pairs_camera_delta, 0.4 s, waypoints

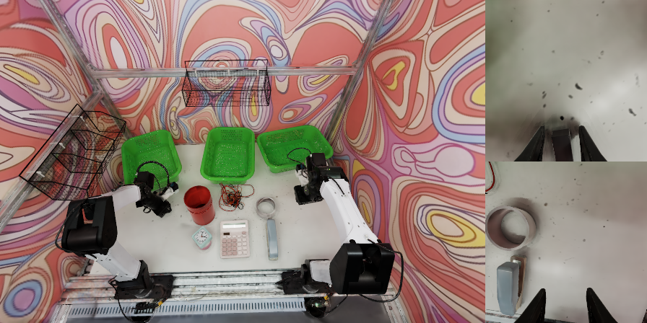R 239 148 798, -4 43 90, 98 -15 12, 40. L -357 219 944, 20 45 87, 76 49 -43, 33. Camera 881, -1 -64 -77

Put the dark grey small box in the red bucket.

R: position x=+0 y=+0 z=+0 grip=-1 | L: position x=-9 y=+5 z=-14 rotation rx=+14.2 ry=+4.8 rz=-10.9 grip=+1
